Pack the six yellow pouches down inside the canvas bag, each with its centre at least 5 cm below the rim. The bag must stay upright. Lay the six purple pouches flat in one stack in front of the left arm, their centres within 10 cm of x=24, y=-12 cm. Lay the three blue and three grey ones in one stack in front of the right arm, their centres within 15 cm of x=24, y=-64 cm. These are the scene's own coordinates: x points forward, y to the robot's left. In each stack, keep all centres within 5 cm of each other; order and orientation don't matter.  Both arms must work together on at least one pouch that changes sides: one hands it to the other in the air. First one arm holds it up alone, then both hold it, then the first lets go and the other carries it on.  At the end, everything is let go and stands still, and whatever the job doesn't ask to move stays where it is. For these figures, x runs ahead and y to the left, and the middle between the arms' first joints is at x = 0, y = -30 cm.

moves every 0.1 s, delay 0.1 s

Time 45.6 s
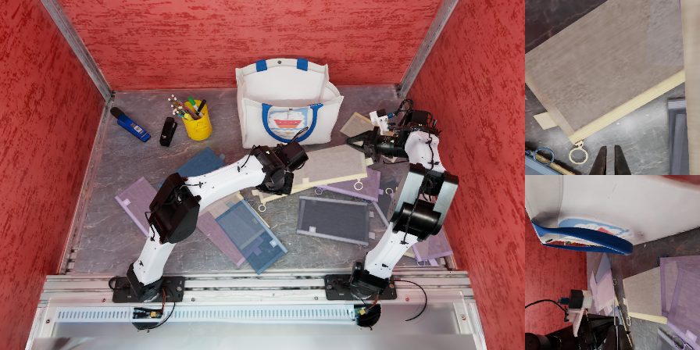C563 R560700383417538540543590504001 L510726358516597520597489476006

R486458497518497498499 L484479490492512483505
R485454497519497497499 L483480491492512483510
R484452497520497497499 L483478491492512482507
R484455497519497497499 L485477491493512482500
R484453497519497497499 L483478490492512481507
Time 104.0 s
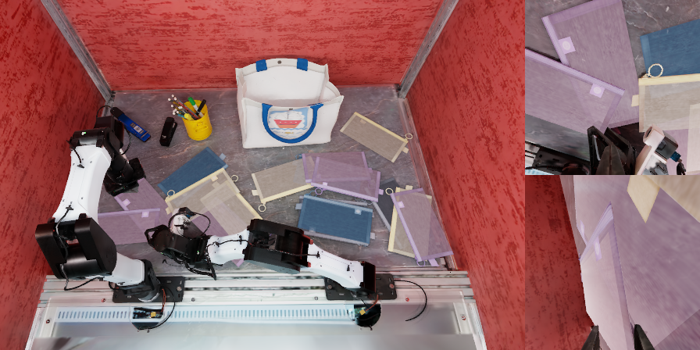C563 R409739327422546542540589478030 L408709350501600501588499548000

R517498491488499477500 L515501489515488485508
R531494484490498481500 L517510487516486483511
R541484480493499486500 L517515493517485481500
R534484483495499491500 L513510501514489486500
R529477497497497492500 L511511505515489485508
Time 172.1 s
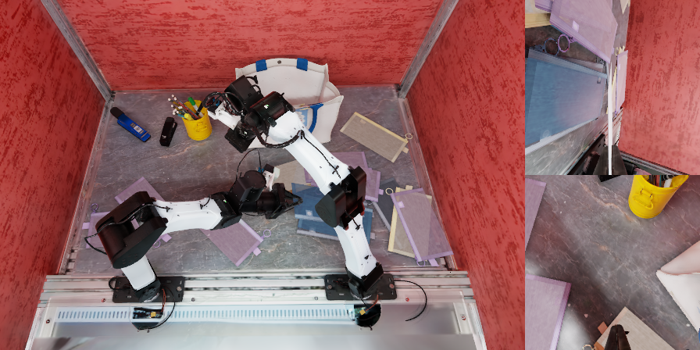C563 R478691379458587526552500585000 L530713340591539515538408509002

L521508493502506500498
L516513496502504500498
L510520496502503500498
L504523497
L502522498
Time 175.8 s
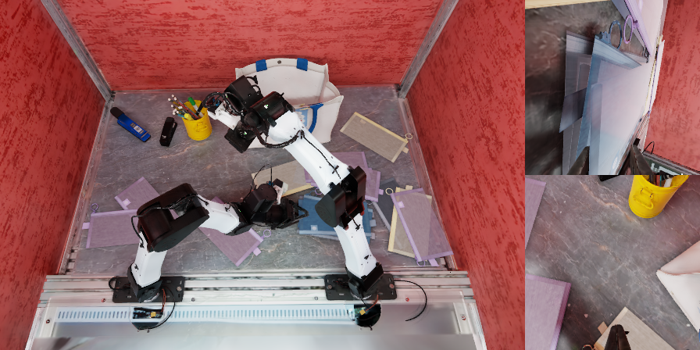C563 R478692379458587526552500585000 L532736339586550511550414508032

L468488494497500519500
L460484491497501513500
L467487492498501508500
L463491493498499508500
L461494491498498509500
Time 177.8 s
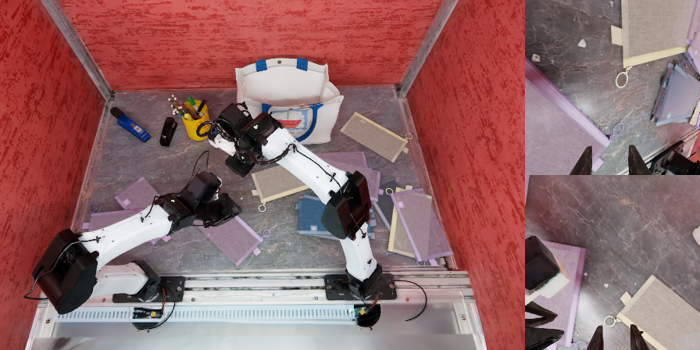C563 R482705360475596514556503583028 L477725337557579523577439520028

R511504471497504495500 L461503488497498509500
R511504470497505495516 L460505487496498510492
R512506469497505494516 L457507484496499510492
R514511463495505492508 L450506485496497511500
R511505471497504494500 L462504485496499509500
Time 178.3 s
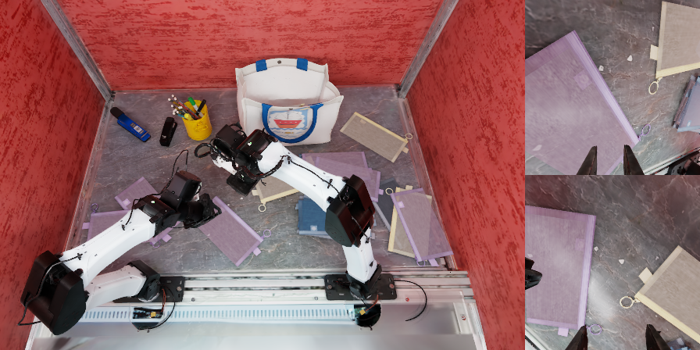C563 R484714348485599507558503581044 L461725337547584528581446525020

R511506471496505494516 L463505484496500509500
R513508468496506493516 L460506484495499510500
R515513462495506492509 L451505485496497510500
R513507469496504494500 L464504484496499508500
R511505470496505494516 L465506482495501509492
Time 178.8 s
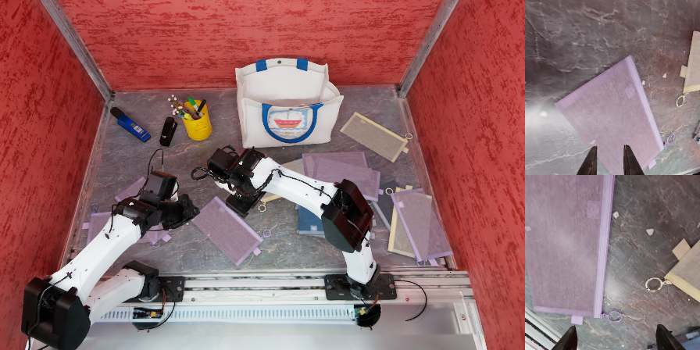C563 R487722336496600499561503579060 L445725338537587531583454531020

R511506470496505494516 L463506482494501509492
R513511462495505492509 L454506483495499510500
R512507468496504493500 L467503483496500507500
R511507468495505493508 L469503482496502507500
R511508468495506492508 L467504482495502508500
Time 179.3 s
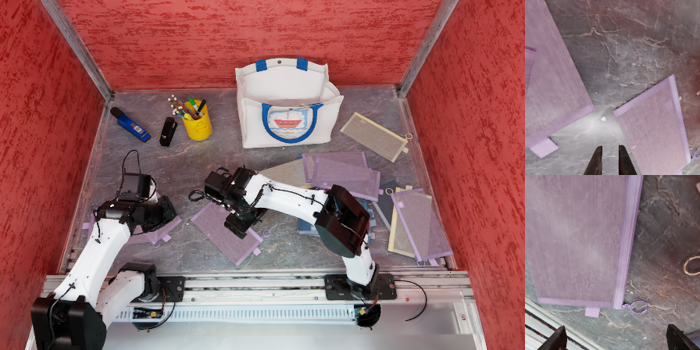C563 R488728326503600495564502577079 L431726336527591531586462534012

R513515461493506490500 L458504483495499508500
R512511466493504492500 L471503485496501506500
R512514465492505491500 L472502485496502506495
R512517463492505489500 L470502486497502507495
R513521457491506487500 L461502487496500508500
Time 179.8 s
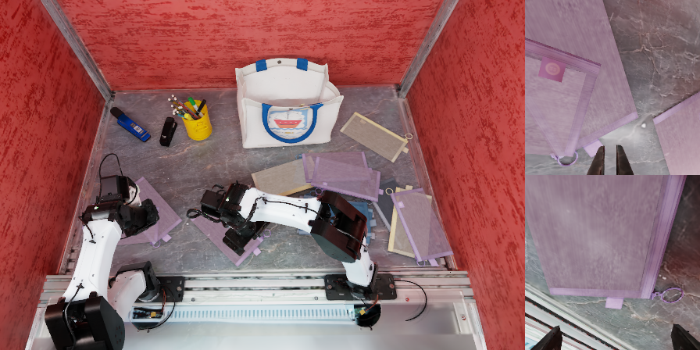C563 R489733314510599488567502574083 L415728335517593532586470541006

R513516463492504489500 L473501489497501506500
R512508477495504492500 L473500490497502506500
R511500490497504495500 L470499492498502506500
R510498495498503496500 L461499492498499507500
R511498496498502495500 L472497496499501506500
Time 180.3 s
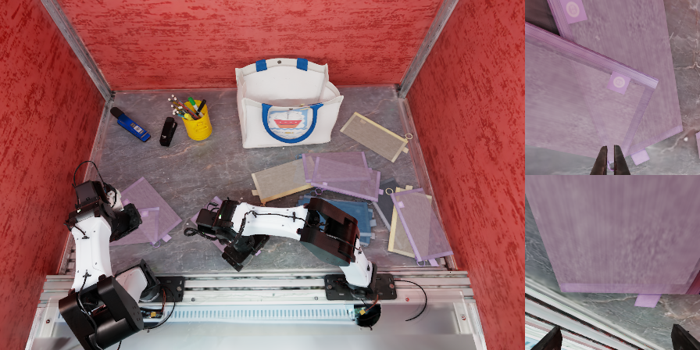C563 R489738306515597483568502573083 L401731331508596528586479547006

R511498496498502495500 L471495499501502507494
R511498496498501495500 L466495500501501508494
R511498496498501495500 L457497499501499509500
R510498496498501496500 L468496500501500507500
R508499497499501497500 L468497501502501508500
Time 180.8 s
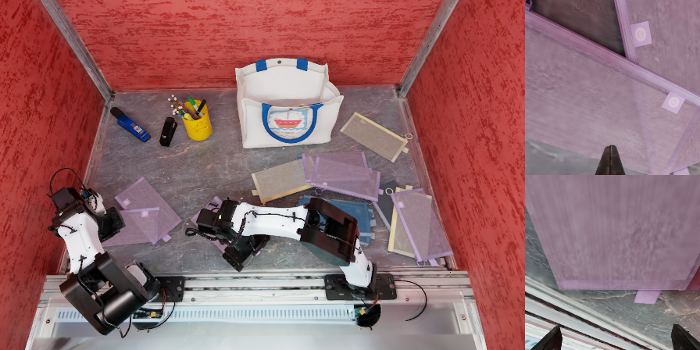C563 R490738305517597482569501572083 L386733330499596528585486550000

R505500498 L465497502502500509500
R502499500 L459499501501498509500
L467497503501499508500
L471496504502500507500
L474496504502500507500
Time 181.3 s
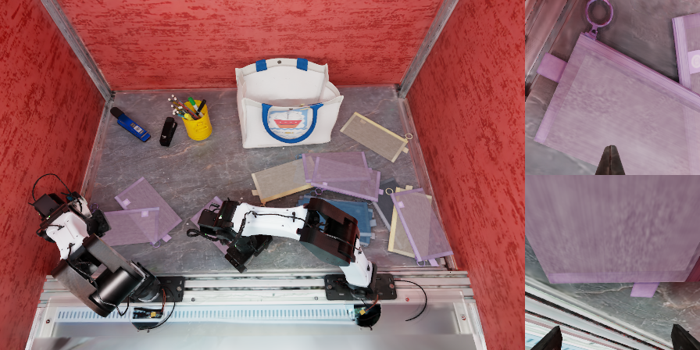C563 R492738304520596481570500572083 L375735329490596528585493552000

L475497503502499506500
L479497503501499505500
L482496503501499504500
L485495503501499504500
L487495503501499503500
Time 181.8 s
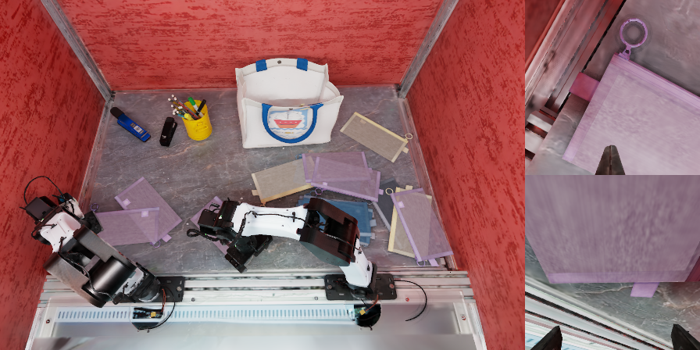C563 R492738304520596481570500572083 L367737329485595528584498554000

L488495503501500503500
L488496502
L488495502501499502500
L491494503
L494493504
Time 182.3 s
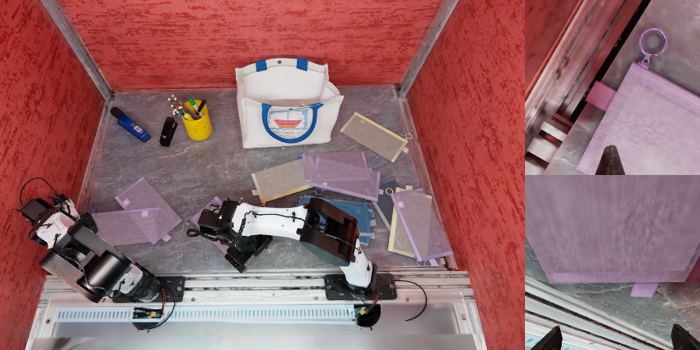C563 R492738304520596481570500572083 L364739329483595527584499555000

L497493503
L498493503
L498493502
L499493502
L500495502
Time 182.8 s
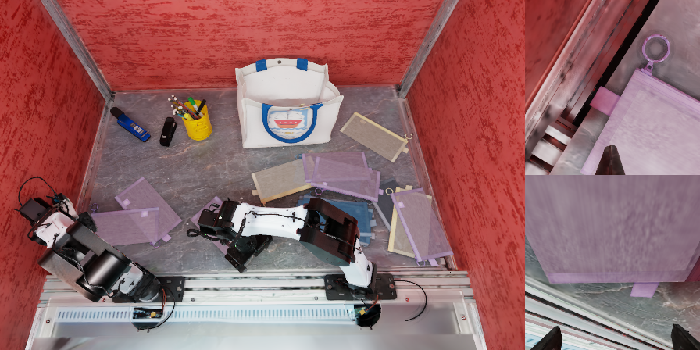C563 R492738304520596481570500572083 L362737330481594528584500555000

L502497500
L504499499
L503500499
L502500500
hold
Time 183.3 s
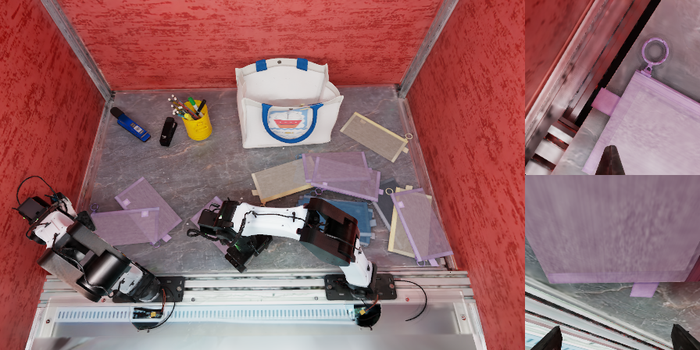C563 R492738304520596481570500572083 L363737330482594528584500555000

hold
hold
R495511500
R491522501500501501500
R492525500
R497527499
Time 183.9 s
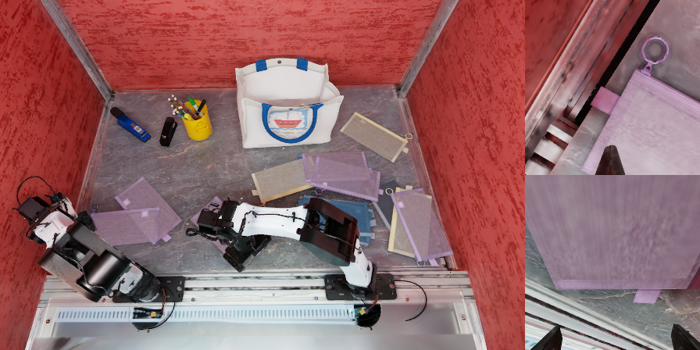C563 R489739305515597483570502572083 L363737329482594528583500555000

R502525499498501496500
R504523500498501496500
R502519503498501496500
R499517505498501495500
R496515507498501495500
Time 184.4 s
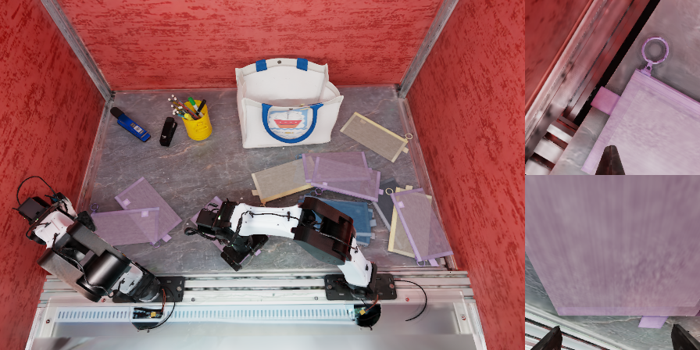C563 R488743307515597483571502571083 L363737329482594528583500555000

R493512509498500496500
R494510510498500495500
R494510511498499495500
R495511511498498494500
R497511510497498494500
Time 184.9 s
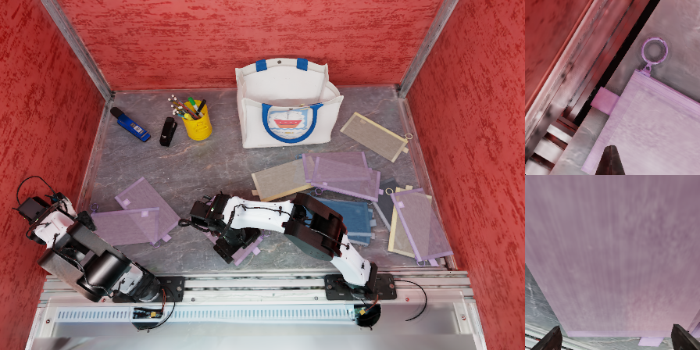C563 R481743313512598483572503569083 L363737330482594528583500555000

R497511510497498493500
R497511510497498493500
R497512510497498493500
R499512508497497493500
R503513505497497493500
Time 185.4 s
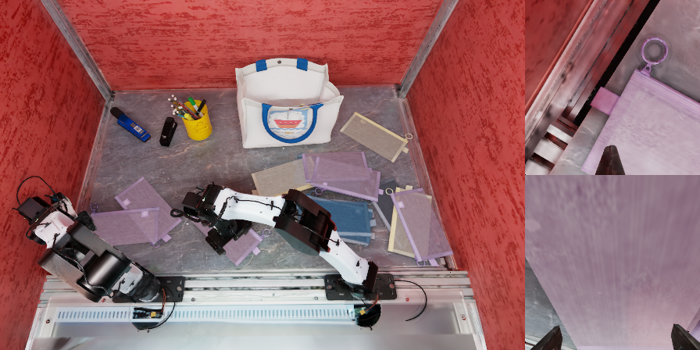C563 R475743319512598483572504569083 L363737330482594528583500555000

R505513504497498493500
R505513502497498493500
R504513503498498493500
R503514503498498493500
R505514501497498493500
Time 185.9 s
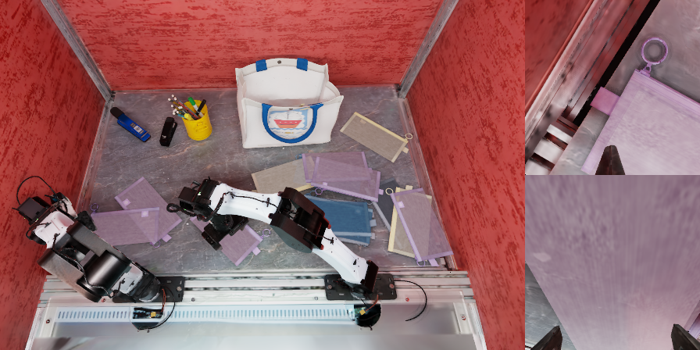C563 R472742322512598483572503569083 L363737330482594528583500555000

R505514501497498493500
R506515502497498493500
R506514500497498494500
R508515498497498494500
R509514497497498494500
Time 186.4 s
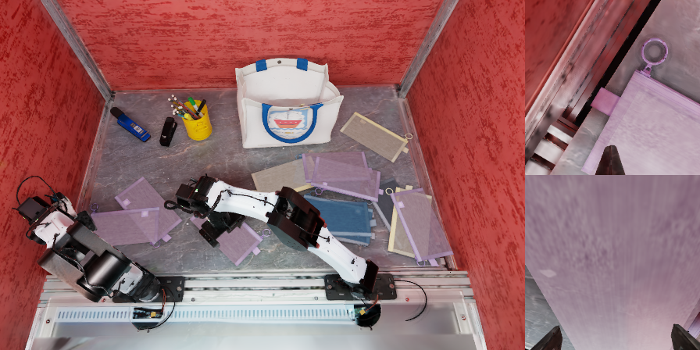C563 R471742323513598482572503569083 L363737330482594528583500555000

R509515496497498494500
R508515496498498494500
R508515497498498494500
R508513497498499494500
R507510497498499495500
R506510497498499496500
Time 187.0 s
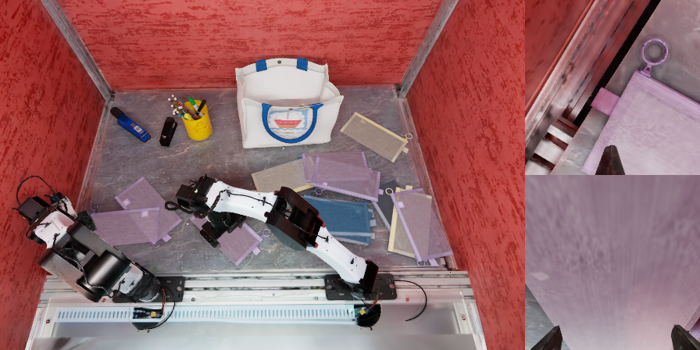C563 R472743323515597482572502570083 L363737330482594528583500555000

R506510497499499496500
R506509497499500497500
R506509497499500497500
R506509497499500497500
R506509497499500497500
R506509497499500497500
R505509497499500497500
R505509497499500497500
R505509497499500497500
R506509497499500497500
R505509497499500497500
R503501498499500497500
R500492500499500497500
R503486495499500497500
R505481491
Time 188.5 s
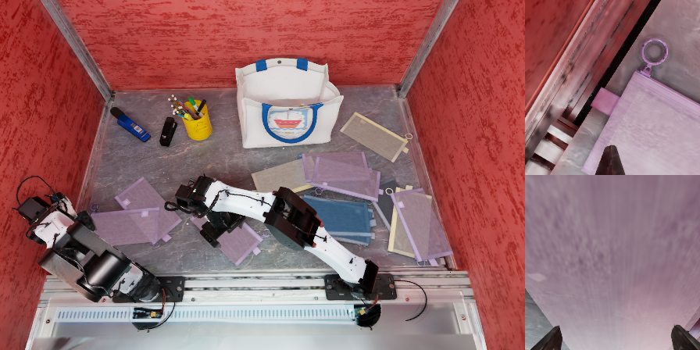C563 R472743323518596481571501570083 L363737330482594528583500555000

R513479485501499501500
R520478481504500505500
R525477476506500508500
R518476477509500512500
R506477483510500515500
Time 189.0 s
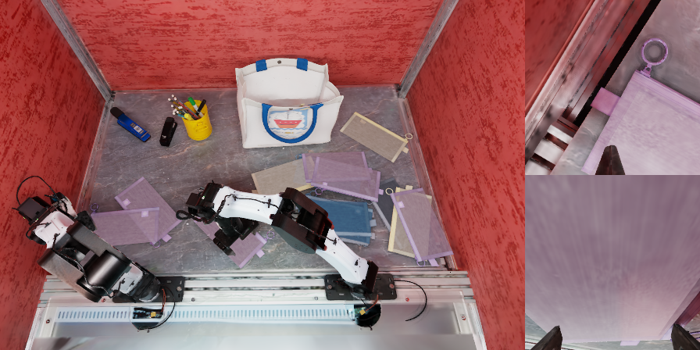C563 R487742314525595480570497572083 L363737330482594528583500555000

R494478492509501516500
R491484496508502515500
R492489496508502514500
R495490495507502513500
R492488495507502513500
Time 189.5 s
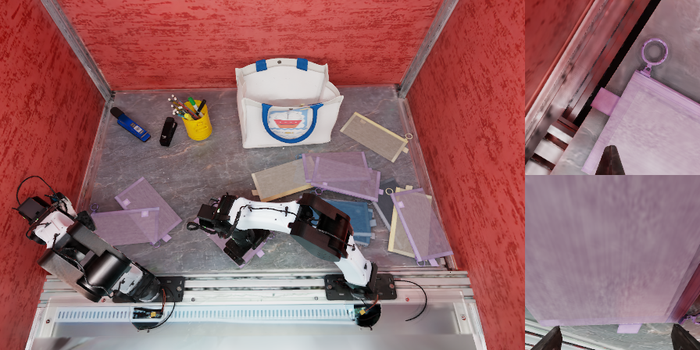C563 R492743310520597485569497572083 L363737330482594528583500555000

R488485497506502513500
R488485498506502513500
R489486498506502512500
R491486497505502512500
R490486497505502512500
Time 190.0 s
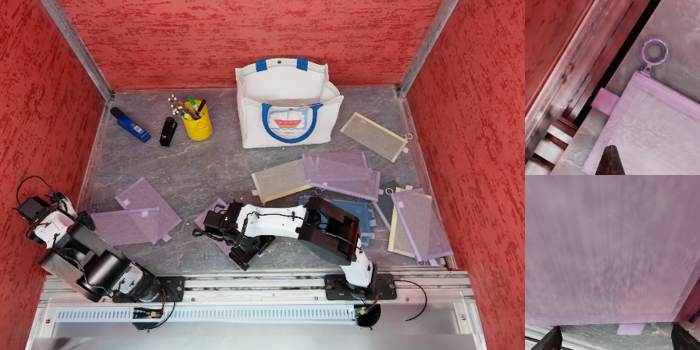C563 R494744308517598488569497572083 L363737330482594528583500555000

R488484499505502511500
R485483501504502511500
R484484502504502510500
R485483502504502510500
R486483501504502510500
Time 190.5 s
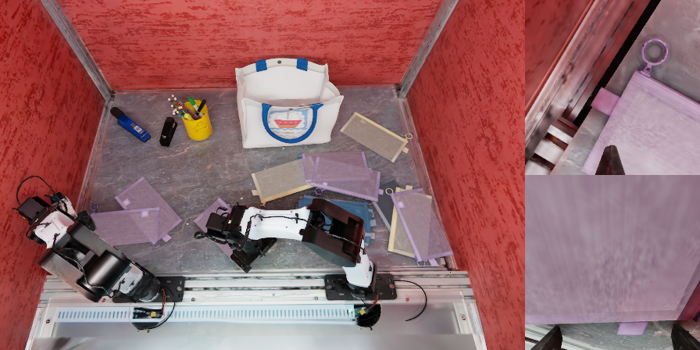C563 R494744307515598489570498572083 L363737330482594528583500555000

R488485501503501509500
R492489501502501506500
R497497500
hold
hold
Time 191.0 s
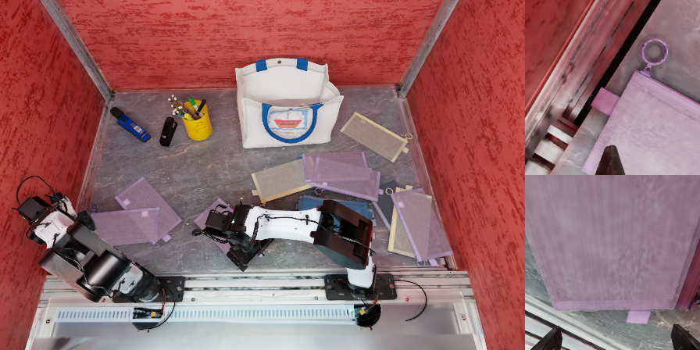C563 R491740308507599492571501571083 L363737330482594528583500555000

hold
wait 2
R504505495
R507508492499499499500
R509509490
R506506491500499501500
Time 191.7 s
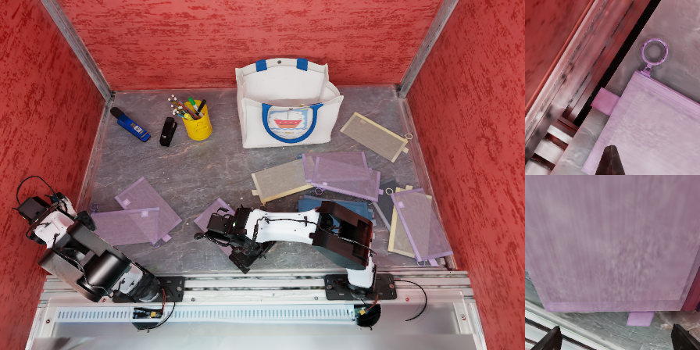C563 R494743305510599491570499572083 L363737330482594528583500555000

R502502494
R498501497501500503500
R496503500
R496504501
R497505502
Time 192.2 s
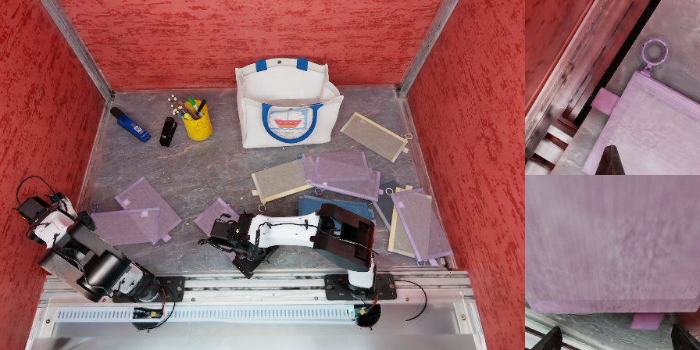C563 R495745304509599492569500572083 L363737330482594528583500555000

R497507503
R498508503
R499507503
R499507503
R499507503
R499507503
R499507503
R499507502
R499507502
R499507502
R499507502
R499507502
R499507502
R499507502
R499507502
R495504506
R491500509
R487500513
R483500517
R484500518
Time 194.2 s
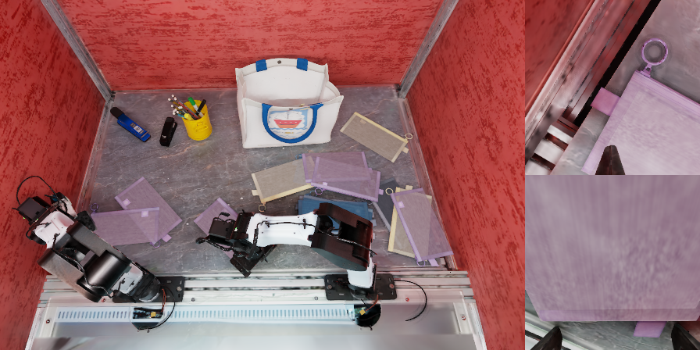C563 R491745306507599492570501571083 L363737330482594528583500555000

R485500518
R487500518
R487500519
R489501519499499498500
R489501518499499497500
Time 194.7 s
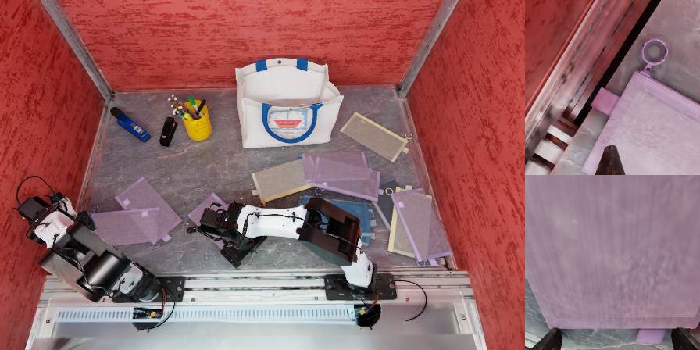C563 R484745312505600492571502571083 L363737330482594528583500555000

R490501518499498497500
R490501518499498497500
R490501518499498497500
R492501517499498497500
R495501513499498497500
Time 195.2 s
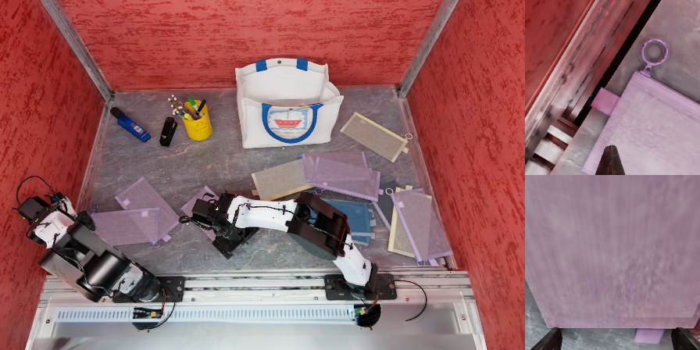C563 R478745319505600493571502571083 L363737330482594528583500555000

R498501511499498497500
R499501509499499496500
R498501510499499497500
R497501510499499497500
R499501509499499497500
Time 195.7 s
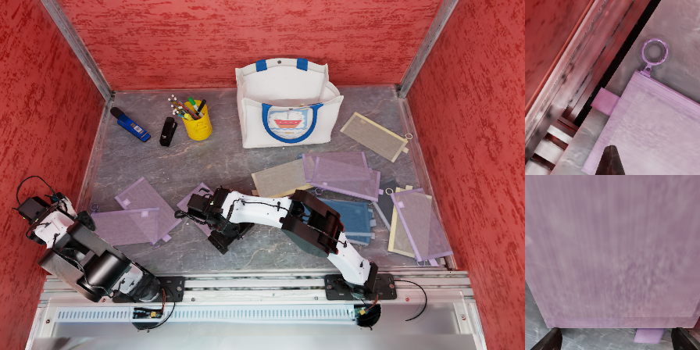C563 R476745321505600493570502571083 L363737330482594528583500555000

R499502509499499497500
R500502508499499497500
R501502507499499497500
R502502506499499497500
R503501505499499497500
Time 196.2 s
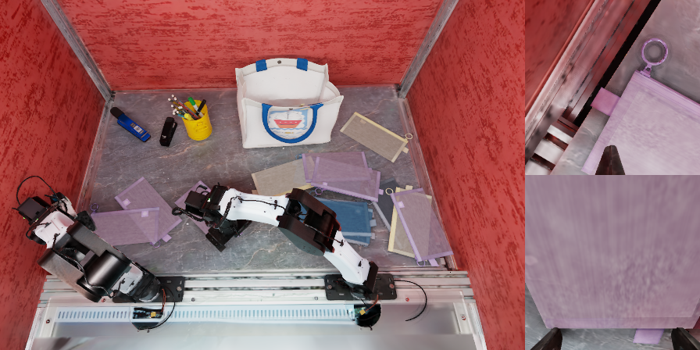C563 R474745323505600492570502571083 L363737330482594528583500555000

R503501504499499497500
R503502504499499497500
R503502504499499497500
R503502503
R503501502
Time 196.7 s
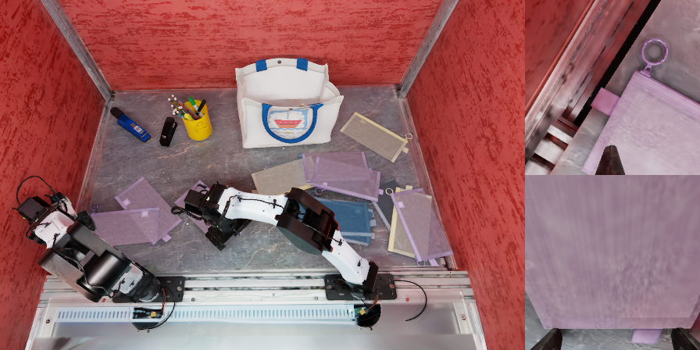C563 R474745324507599492570501571083 L363737330482594528583500555000

R503501501
hold
hold
hold
hold
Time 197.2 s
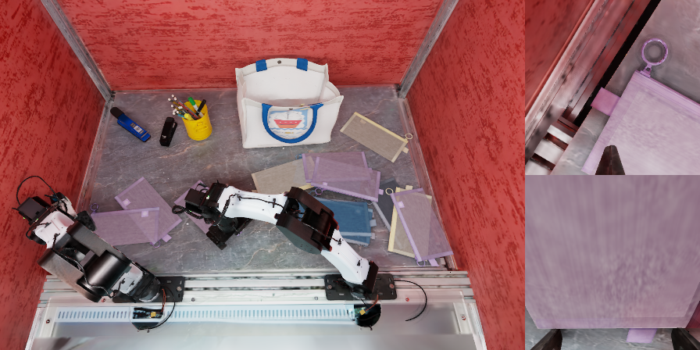C563 R475745324508599492570501572083 L363737330482594528583500555000

R503497494 L497509505500499501500
R507494489500499500500 L494518511501497501500
R508480489 L494519510500497500500
R509465489 L498518504499497499500
R505462492 L500512498
R492461497499502507500 L501510496
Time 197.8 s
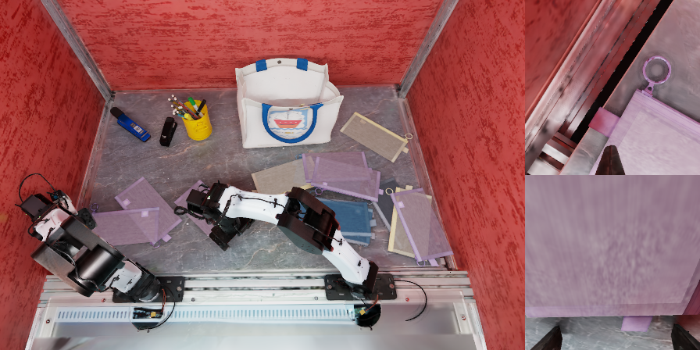C563 R478742323512599490570499572083 L360739334480593530583500556000

R482464502498505512500 L503511496
R470469505494508518494 L504512495498499498500
R462471505491510521494 L504513495497499498500
R455473507490511524489 L506520492497499498500
R450477507489512525492 L507525489497498498500
